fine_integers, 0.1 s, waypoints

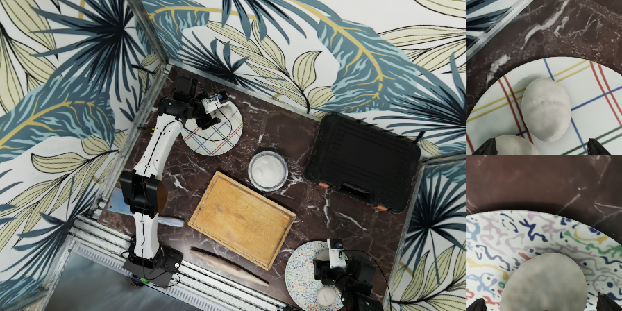R 239 -275 34, 16 7 -99, 42 -91 0, 81. L 569 324 77, 42 -40 -81, -71 -71 -2, 72. Camera 331 141 909, 14 6 -99, 42 -91 0
23915,-27456,3430,-30226,-6659,-2604,8091,56948,32351,7689,25883,-10802,8397,7220

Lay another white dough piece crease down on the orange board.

24004,-27513,4915,-30262,-6630,-2444,8156,57769,31542,5274,25853,-10800,8117,7126
